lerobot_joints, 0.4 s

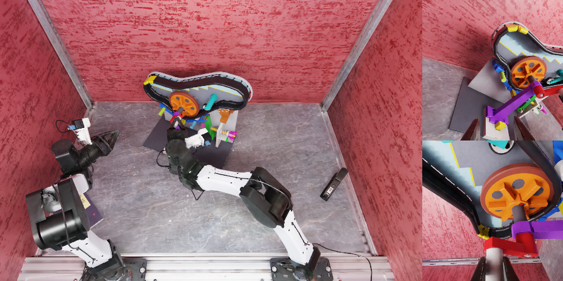R joints 56 128 92 35 51 93, 442 117 241, 100 9 0, 0 3 -100, 16. L joints 26 94 41 44 56 -33, 419 346 202, 84 -54 -9, -36 -67 65, 35. Camera -132 21 962, 57 -3 -82, -1 -100 3
{"right_j1.pos": 55.9, "right_j2.pos": 128.0, "right_j3.pos": 92.2, "right_j4.pos": 35.3, "right_j5.pos": 50.5, "right_j6.pos": 92.8, "right_grip.pos": 17, "left_j1.pos": 25.7, "left_j2.pos": 93.8, "left_j3.pos": 40.6, "left_j4.pos": 44.2, "left_j5.pos": 56.5, "left_j6.pos": -33.5, "left_grip.pos": 38}

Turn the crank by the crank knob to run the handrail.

{"right_j1.pos": 55.2, "right_j2.pos": 128.0, "right_j3.pos": 85.2, "right_j4.pos": 39.5, "right_j5.pos": 51.1, "right_j6.pos": 92.6, "right_grip.pos": 13, "left_j1.pos": 25.7, "left_j2.pos": 93.8, "left_j3.pos": 40.6, "left_j4.pos": 44.2, "left_j5.pos": 56.5, "left_j6.pos": -33.5, "left_grip.pos": 38}
